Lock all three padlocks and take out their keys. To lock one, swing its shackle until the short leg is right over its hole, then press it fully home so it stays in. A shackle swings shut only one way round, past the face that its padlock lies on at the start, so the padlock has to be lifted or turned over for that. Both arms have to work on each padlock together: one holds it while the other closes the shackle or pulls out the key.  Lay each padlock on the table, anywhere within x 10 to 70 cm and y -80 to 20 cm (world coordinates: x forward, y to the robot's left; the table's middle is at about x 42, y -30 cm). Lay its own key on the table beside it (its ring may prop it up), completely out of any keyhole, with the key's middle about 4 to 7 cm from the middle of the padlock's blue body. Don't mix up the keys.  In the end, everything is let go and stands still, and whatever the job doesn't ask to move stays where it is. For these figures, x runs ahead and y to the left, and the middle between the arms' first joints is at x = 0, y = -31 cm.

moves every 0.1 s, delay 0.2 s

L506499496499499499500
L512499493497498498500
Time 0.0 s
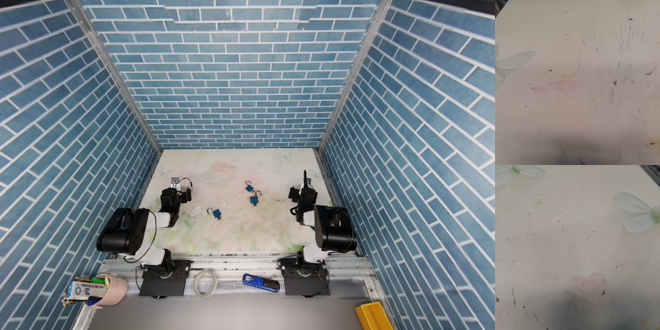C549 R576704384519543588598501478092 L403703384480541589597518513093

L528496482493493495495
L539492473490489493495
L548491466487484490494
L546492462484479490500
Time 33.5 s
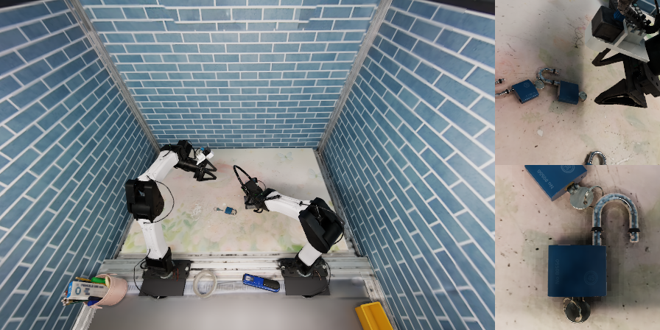C549 R511705366493587549599500515076 L460668382589546493512463408077

hold
hold
R500501498
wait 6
R500506504
R499511510
R498520520
R497529529500500499500
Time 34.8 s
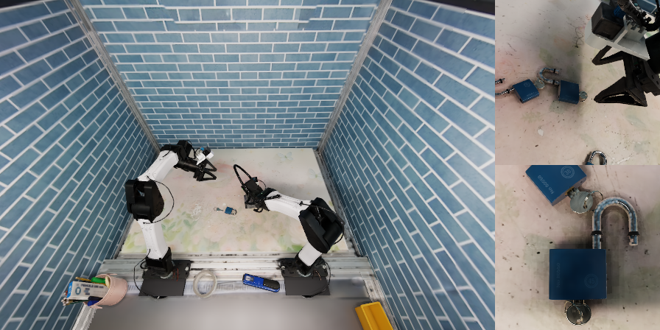C549 R510705367493587549599500514076 L459668382588546494512463408077

R496533526
R495530521
R494523514
R495520511
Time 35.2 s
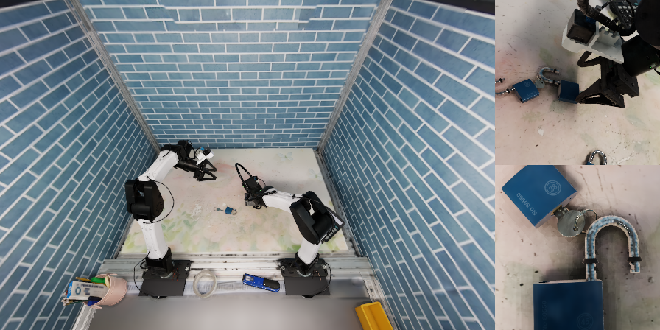C549 R511712373495588548599500511076 L459668382588546494512463408077

R497519508
R498519504
R500519501
R501519499
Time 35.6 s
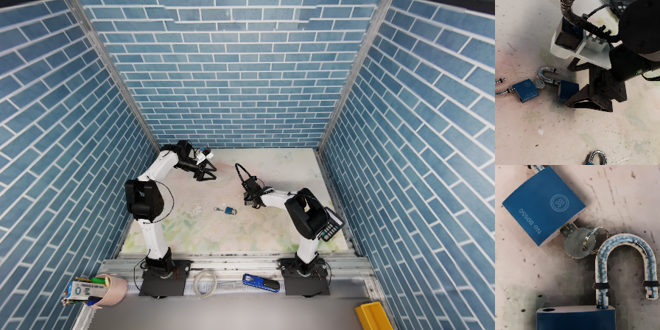C549 R509715376493587550599501512076 L459668382588546494512463408077

R503519498498499498500
R503518497497499498500
R504518496497499498500
R504517496497499498500
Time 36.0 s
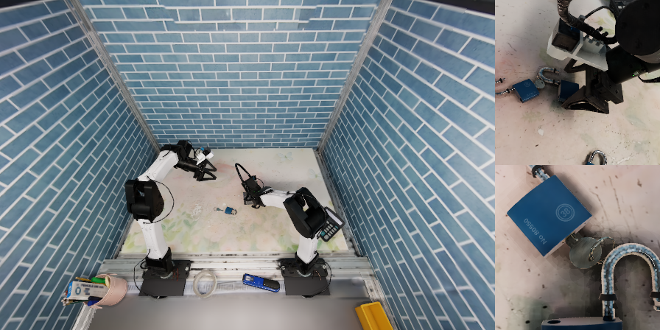C549 R509715378492586551599502512076 L459668382588546494512463408077

R504517496497499498500
R505515495497499497500
R503510496498499498460
R501504498500499499460
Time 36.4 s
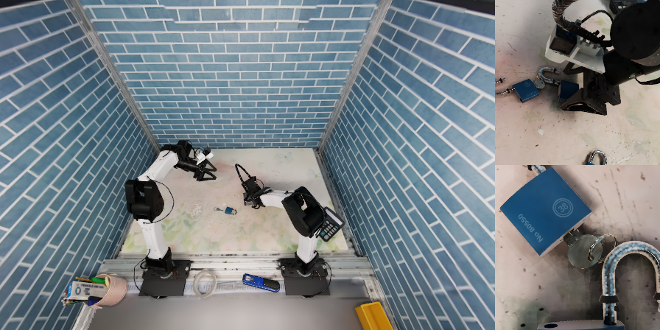C549 R509718377493587549599501512076 L459668382588546494512463408077

R501501499500499499460
R502502499500500499460
R502502498500500499460
R502502498500500499460
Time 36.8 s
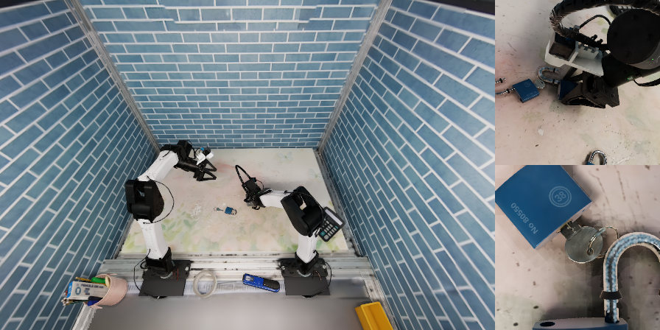C549 R509719377493587549599501513045 L459668382588546494512463408077

R502502498
R502502498
R502502498
R502502497
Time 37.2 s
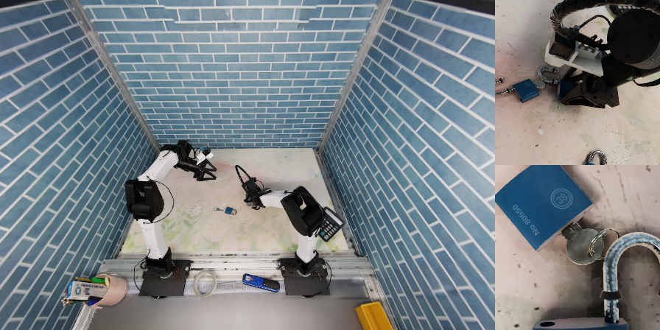C549 R509719377493587549599501513045 L459668382588546494512463408077

R502502498
R502502498
R502502498
R502502498
R502495498
R502489498
R502475498
R501460498501499498490
R496449501509494496490
R489440509518488496490
R482437515528482494490
R480442516533479492490
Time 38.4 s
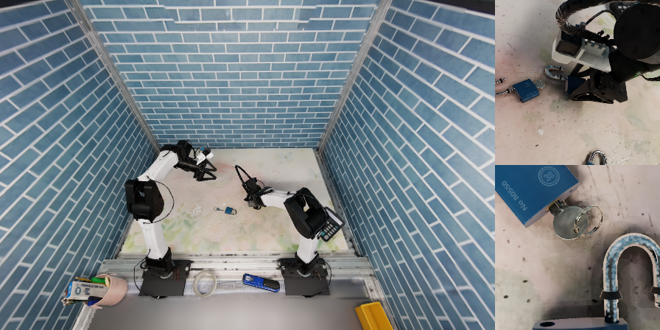C549 R511715374496588547599496516045 L459668382588546494512463408077

R481446516537477491490
R480445519539476491490
R478438523542476492490
R473430526544475494490
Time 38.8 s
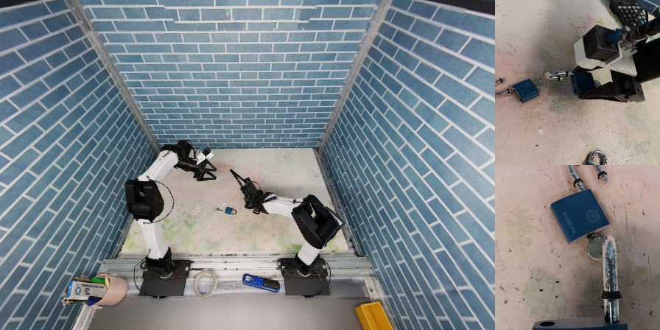C549 R507707373490577563591481537045 L459668382588546494512463408077

R471426525545475496490 L503494500
R470423524545475497490 L506487499
R470421522546474497490 L515482499
R468418519546473498490 L524480497
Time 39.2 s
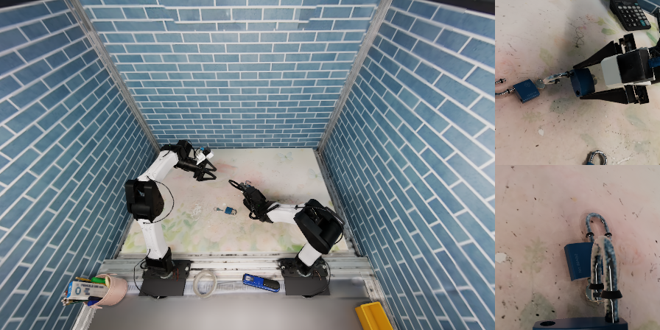C549 R504702376479559578574457553045 L459668382588546494513464408077

R468417517545472499490 L532491495
R469418515544472500490 L536500495
R473426512538477502490 L529506498
R476436508533481503490 L521511500
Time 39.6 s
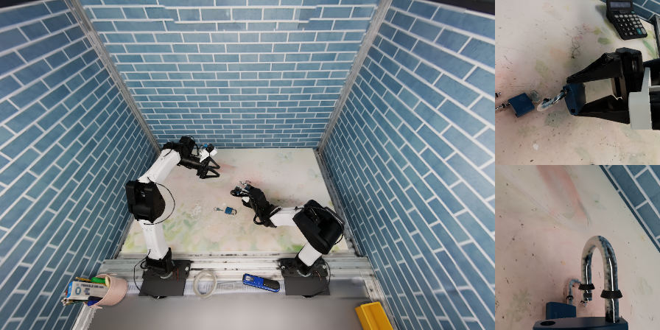C549 R498692378461538584553434554045 L466663382589546493512464408077

R481447504524486505490 L511509503
R486454503519491507490 L506506502
R490458503515495508490 L505503500
R492461503512497509490 L504503499
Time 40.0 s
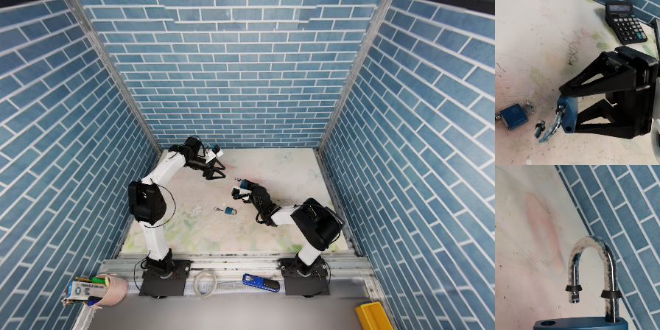C549 R494685380448524582540422548045 L471665382589546494513463408077

R493463503511498509490 L504504498
R493464503510498509490 L504504497
R494465503510498509490 L504503497
R495469503509499508490 L503501498
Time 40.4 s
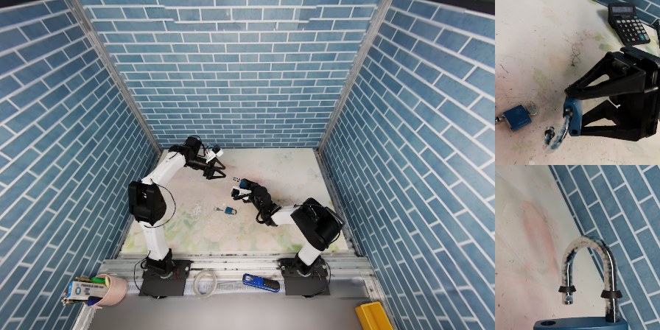C549 R493683380446521582539420546045 L471665382589546494513463408077

R496473503507499507490
R498478503505500505490
R498484503504500503490
R500488502502500502490
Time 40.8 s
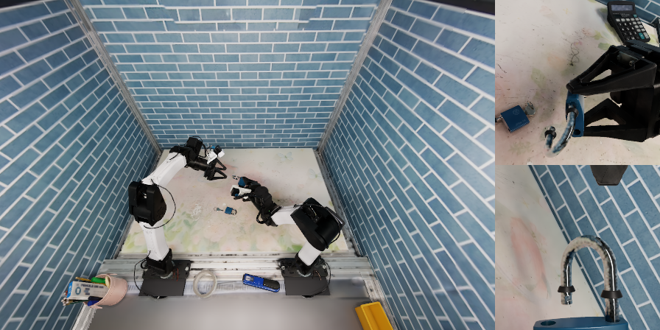C549 R491679380444514582542420543045 L472665381588546494513464408077

R501493501
R501497500
hold
R500504500
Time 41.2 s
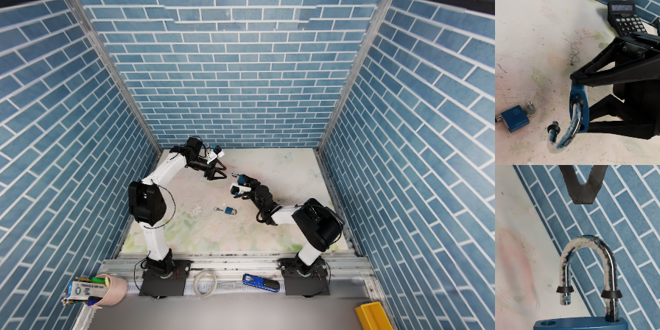C549 R491675381443509582545420540045 L472665381588546494513464408077

R500505500
R500505500
R500505500
R500504500
R500504500
R500503500
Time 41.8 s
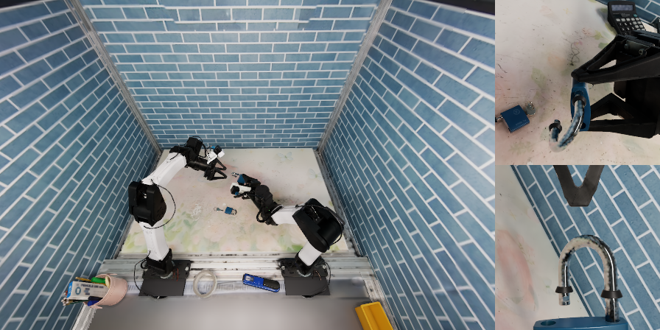C549 R491674381443509582545420540045 L472666381588546494513464408077

hold
hold
hold
hold
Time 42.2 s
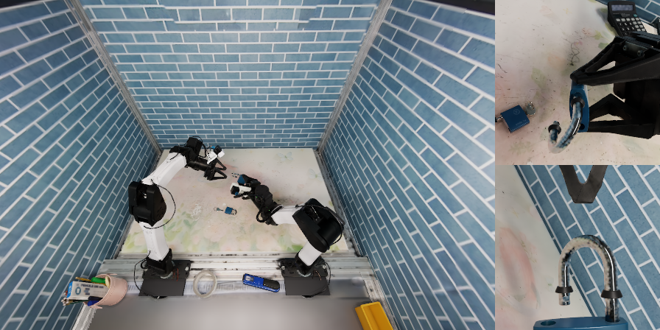C549 R491675381444511582544420541045 L472666381588546494513464408077

L506504499
L512507499501500500500
L521512499502501500500
L526513500504501500500
L523509503505500499500
L517505506505499499500
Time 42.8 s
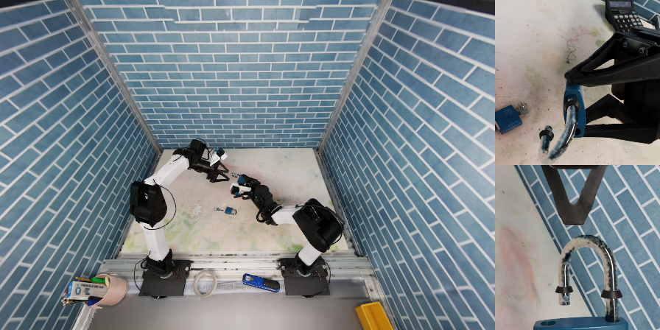C549 R491675381444511582544420541045 L476669380588547492512462408077

L508499509505498499500
L504495508504498499500
L501496506503499499500
L501496504
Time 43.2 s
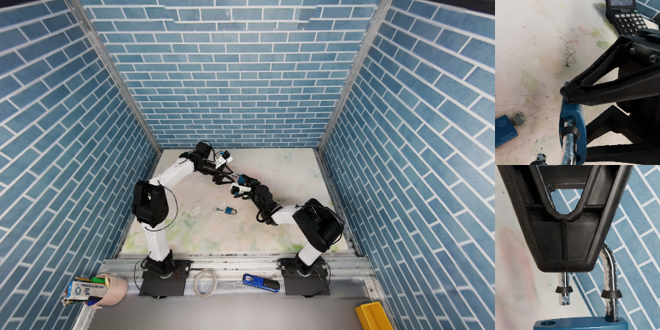C549 R491675381444511582544420541045 L481672379588547492512463408077

L501497503503500499460
L501497503503500499460
L501497503502500500460
L500497501501500499462
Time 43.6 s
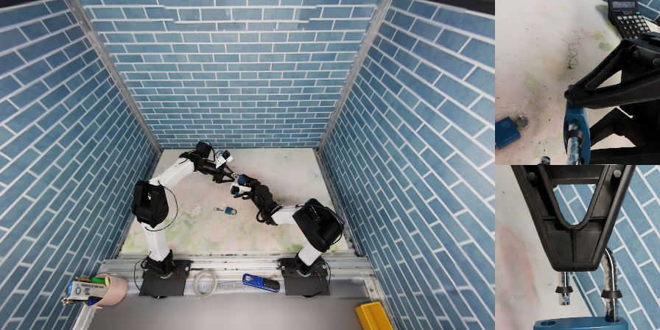C549 R491675381444511582544420541045 L482672380588547493512464407048

L500497501501500500471
L501497500500500499494
L501497499500501499494
L501497499500501499494
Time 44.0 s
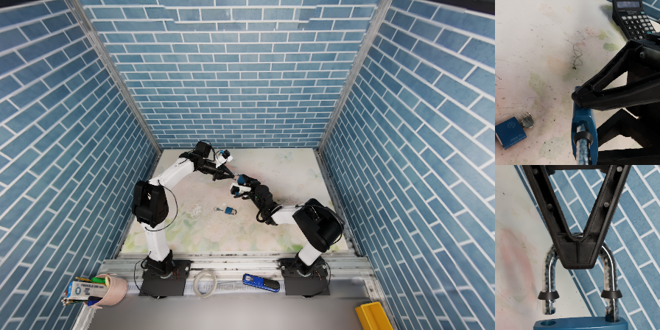C549 R491675381443510582544420541045 L481672381588548495513465407006

R496498499501499501490 L504498498
R492495497502497502490 L507499497500502498494
R484488494504493504490 L512501494499503498494
R477482492507490506490 L518503492499504497494
R470476489508487507490 L523505490498505497494
R463471486510483508490 L527507488498506496494
R461469483510482509490 L528507485495506496494
R458466481511480509490 L529507484494507495494
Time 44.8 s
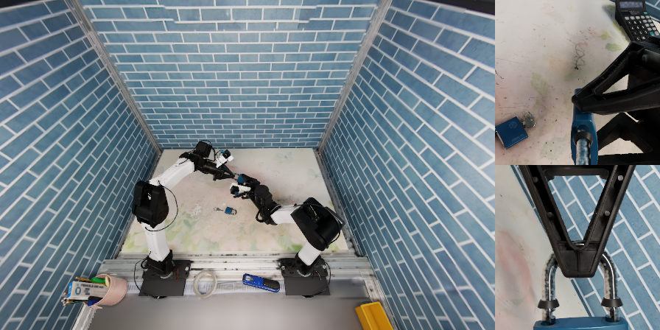C549 R491675382443509582545420540045 L482672381588548496515465407006

R455462478511479510490 L531506482492507495494
R453460475512477510490 L532506480490507495494
R453459474512476510490 L532506479491508494494
R454461472512476510490 L531507478491509494494
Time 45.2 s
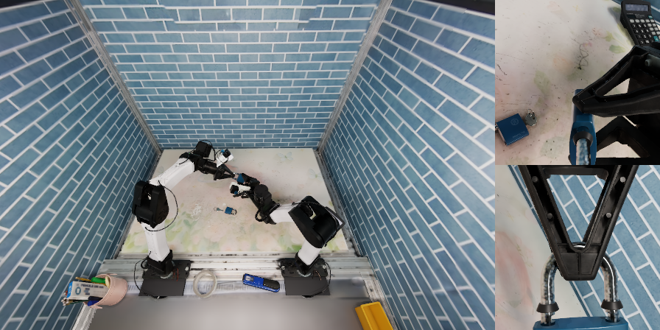C549 R490675383443508582545420539045 L482673382587549497519462409006

R454461472511476510490 L531507478492509494494
R454461472511476510490 L531507478492509494494
R454461471511476510490 L531507478492509494494
R454461471512476509490 L531507477492510494494
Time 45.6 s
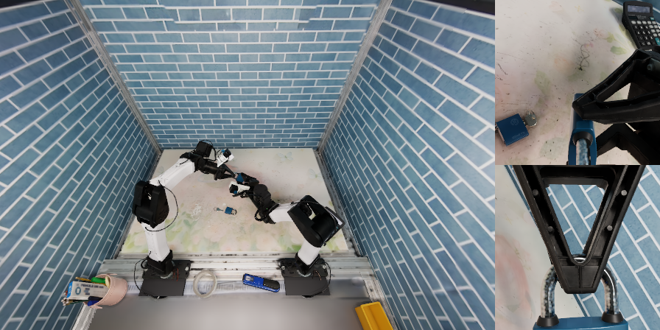C549 R489675383443507582546420538045 L482673383587549498520461410006

R455461471512476509490 L531507477492510494494
R455460471512476509490 L531507477492510494494
R455461471512476509490 L531507477492510494494
R455461471512476509490 L531507477492510494494
R469471476508482506490 L524505481495509494494
R483482482504489503490 L518503485497508495494
R497493487500495500490 L511501489500507496494
R510503492497501497490 L505499492502506497494
R509503493497501498521 L506500492502505497494
R507504493498501498521 L505501493501505498494
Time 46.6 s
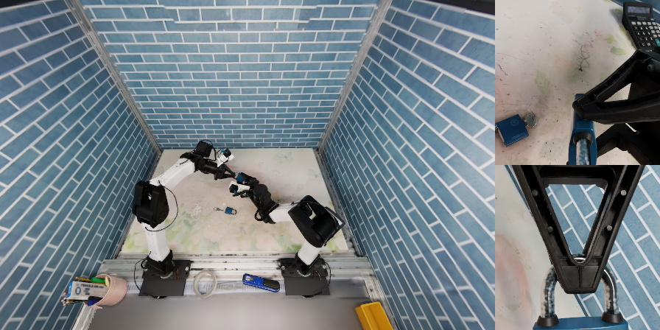C549 R490674383443508582546420539045 L483672382587549498519461410006

R504504494499500499519 L504501494502504498494
R504508494498500498500 L502500496501503498494
R504512495497500497500 L502500498501503498494
R504513495497500497500 L502499498501502498494
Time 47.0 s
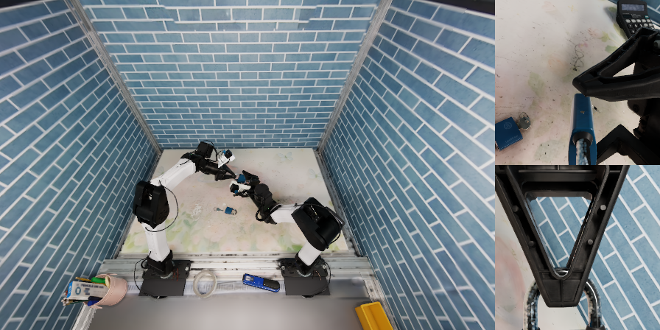C549 R490672383444506582547420538065 L484673381587549496517461409006

R508515495497500497500 L502499498501502498494
R511516497497500497500 L502499498
R516515499 L501499498
R520513501 L501499499
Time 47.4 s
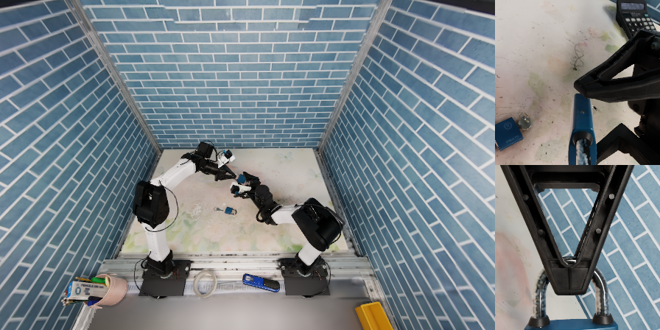C549 R492674381444508582546420539065 L484673381587549495516462409006

R516514495496498503500 L500500496496500502494
R509513489493497507500 L499500493492499506494
R497512478485495515500 L497503485484498513494
R490513471479494521500 L495504481477496520494
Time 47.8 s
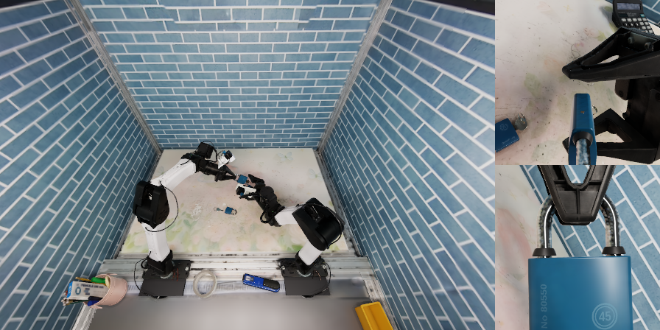C549 R498680381446512583546421542065 L484673380587548494515461409006

R488512472478495521500 L493510482476495522494
R487517473477495518500 L490520482474494523494
R491517483483496511500 L488524486479494520494
R495515489488497506500 L489522492485495516494
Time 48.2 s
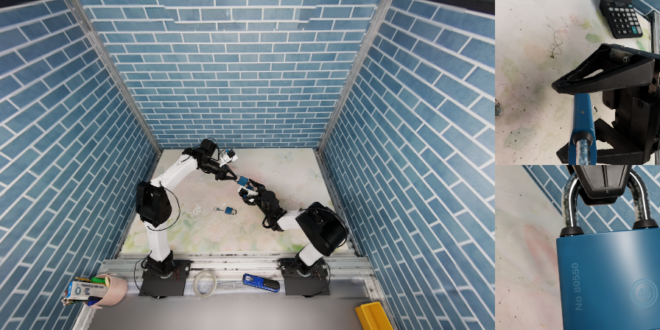C549 R497681375441514579557438554065 L485669375583555486518451415006

R497513494492498502500 L491517497491496511494
R498512495494498500500 L493513501494497509494
R498512495495498499500 L494512503495497507494
R498511495496498498500 L495511503496497507494
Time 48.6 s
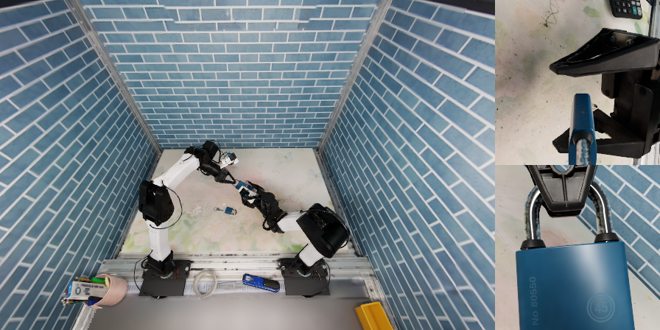C549 R496682373439515577562448559065 L484671371578560481525443422006

R498510496497498498500 L495510503496497506494
R498507497498499498500 L496507502497498504494
R499504498 L498503502
R499503499
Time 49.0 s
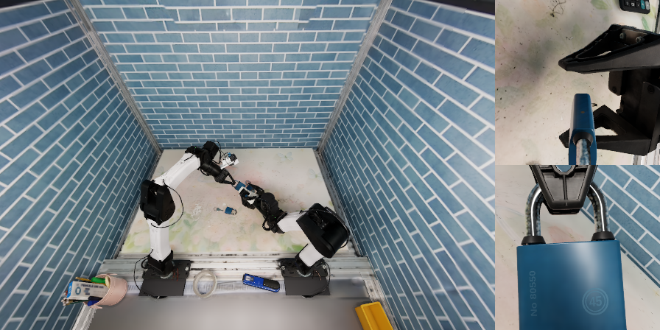C549 R496684372438518576561450561065 L483674372575563480529442424006

hold
hold
hold
hold
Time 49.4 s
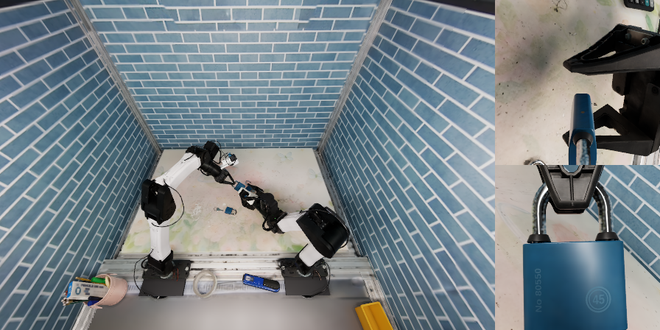C549 R495685371437519576560450562065 L482674372574564480530441425006

hold
R500501500500500500482
R499502500500500500482
R499502500500500500472
R499502500500500500482
R500502500500500500490
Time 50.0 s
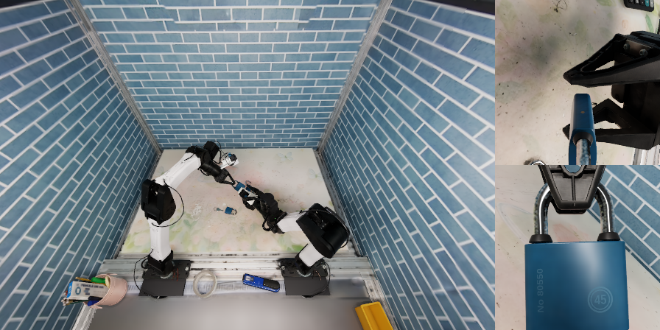C549 R495685371437519576560450562043 L482674372574564480530441425006

hold
hold
hold
R497495501
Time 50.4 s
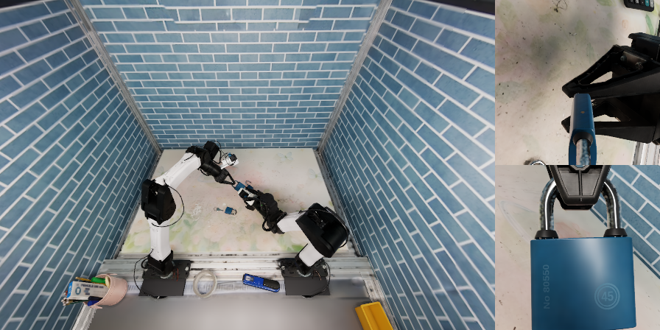C549 R495686371437520575560450563029 L482674372574564480530441425006

R495493502
R495493502
R496493503
R497493503501501501486
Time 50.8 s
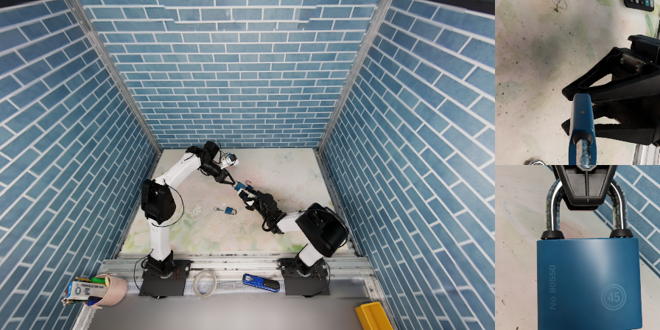C549 R495686371437520575559450563029 L482674372574564480530441425006

R497493503501501501486
R496494502501500501492
R495494502
R495494502
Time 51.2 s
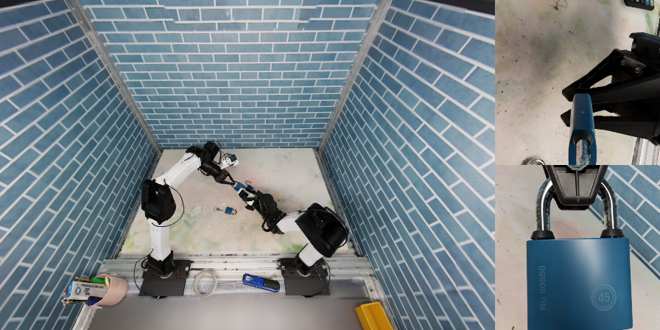C549 R495686371438520576560450562019 L482675371574564480531441425006

R496494501
R500498500500499501507
R504503499500499500500
R509509498499500499500
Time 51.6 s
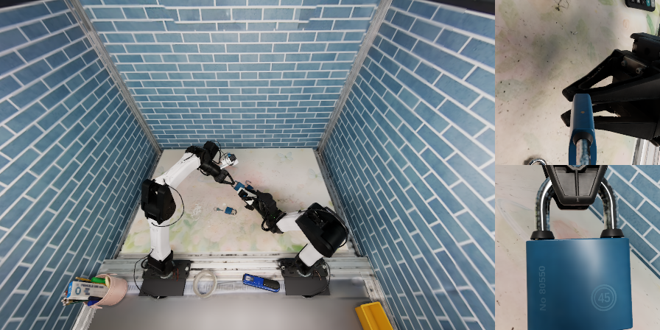C549 R495686371439520576560450562019 L482675372574564480531441426006

R515516497498501498500
R520523495497501497500
R524530493495501496500
R525533493494502495500
R525537493493503494500 L497500500
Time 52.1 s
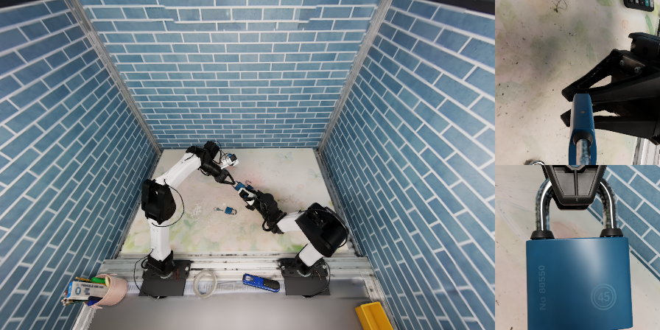C549 R496686371438519576561450562019 L483674372574564480530442425006

R523537494492503493500 L496500501
R521536495492503492500 L495500501
R515528495494502493500 L498500499
R512522495495502495500 L500500496
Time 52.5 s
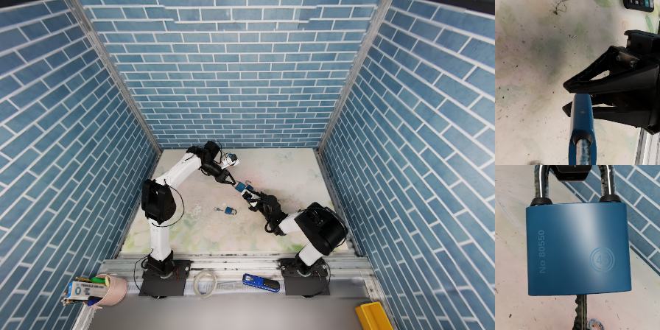C549 R499689371438519576561451562019 L483674372575564481530442424006

R511520495496502495500 L500500496
R511519495496501495500 L500501496
R510515497497501496500 L500501496
R507508499498501497500 L500501497
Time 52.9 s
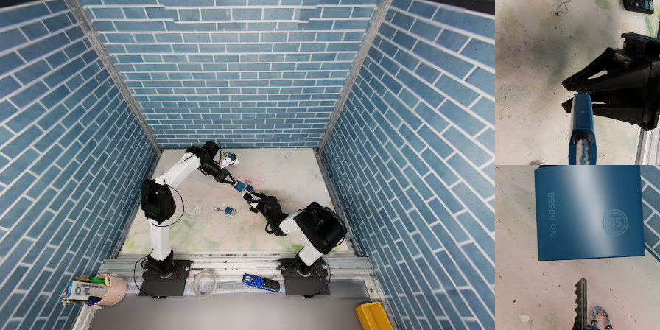C549 R501692370439523576560451563019 L482674373575563481530442424006

R503503499 L499501497
R500502499 L499501498
L499501498
hold
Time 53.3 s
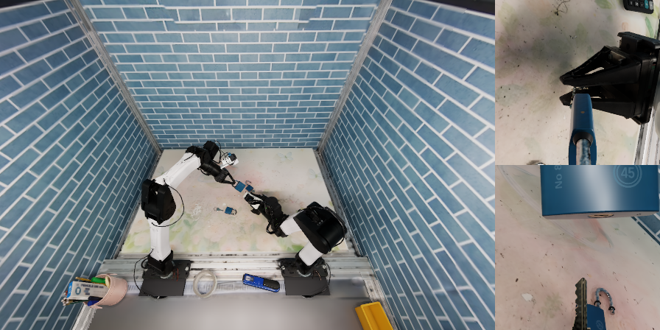C549 R503695369441527576559451564019 L482674372575563481530442425006

hold
hold
hold
hold
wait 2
